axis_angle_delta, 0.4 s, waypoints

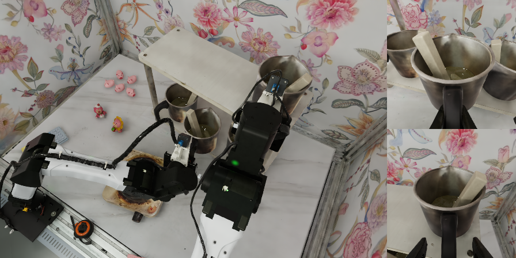R 424 -272 448, 96 5 -27, 5 -100 0, 49. L 373 -100 186, 95 10 -30, 11 -99 1, 18. Camera 51 -301 880, 47 28 -84, 51 -86 0

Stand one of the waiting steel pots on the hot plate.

right position: -9.3 1.8 -1.8; rotation: -0.25 0.86 0.45 5.5; gripper: 5.0
left position: -8.0 4.9 -1.5; rotation: 0.26 -0.01 -0.97 7.3; gripper: 0.0
